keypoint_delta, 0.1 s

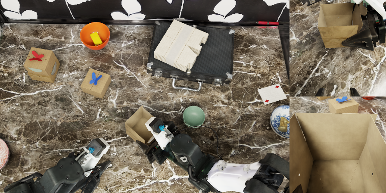R -3 872 255, -67 43 60, 68 6 73, 83. L -130 782 156, 52 65 55, 72 0 -69, 30. Camera 939, -2 92 40, 100 2 0

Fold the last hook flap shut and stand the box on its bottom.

R502516499507503511504492502 L500500500503500497497500503
